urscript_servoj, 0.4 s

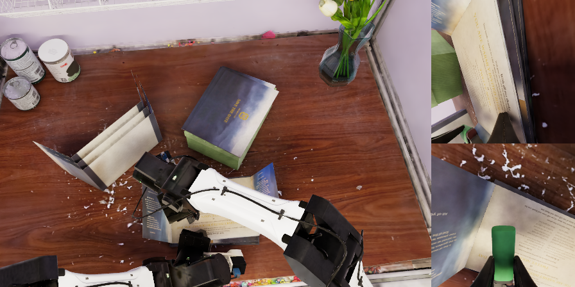R joints 59 125 103 -60 4 31, 241 81 61, 14 8 -99, 47 -88 -1, 23. L joints -74 91 31 -2 -40 40, 180 44 25, 70 -19 -69, -67 16 -72, 0. Camera 9 -6 874, 43 2 -90, 1 -100 -2
servoj([1.0353, 2.1799, 1.7911, -1.0419, 0.0743, 0.5385]) # right
rq_move(192) # right
servoj([-1.2914, 1.5820, 0.5441, -0.0340, -0.6915, 0.7041]) # left
rq_move(255) # left

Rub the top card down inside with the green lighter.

servoj([1.0360, 2.2293, 1.7607, -0.9843, 0.0698, 0.5407]) # right
rq_move(255) # right
servoj([-1.2842, 1.5970, 0.5414, -0.0338, -0.6731, 0.7089]) # left
